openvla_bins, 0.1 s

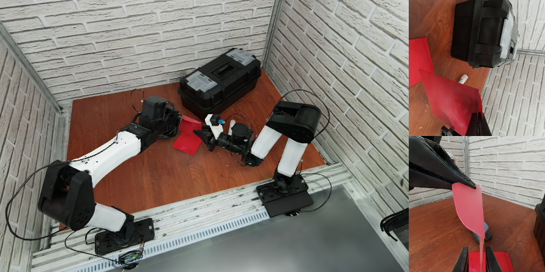R -25 -23 907, -89 -36 28, 46 -71 53, 17. L -94 -74 872, 41 -30 86, 24 -88 -42, 1. Camera 877, 0 -60 -80

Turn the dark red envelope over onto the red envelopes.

128 128 128 128 127 128 12 128 128 128 128 128 128 0
